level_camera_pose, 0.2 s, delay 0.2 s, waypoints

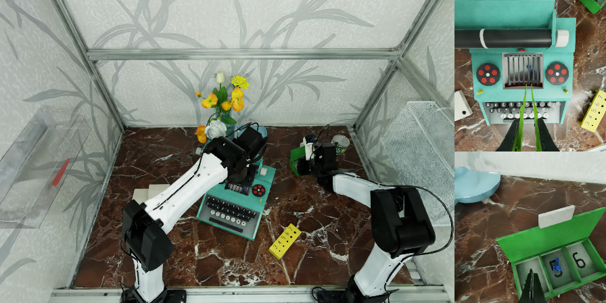R 305 790 566, -11 63 77, 99 0 14, 2. L 40 667 404, 14 94 32, 93 -1 -36, 19. Camera 873, 0 79 61, 100 0 0
R576697392489563577599500514002 L510667351514594532593499464019

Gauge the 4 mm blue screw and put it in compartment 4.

R576707392490564576599499513000 L510667351514593533593499464018
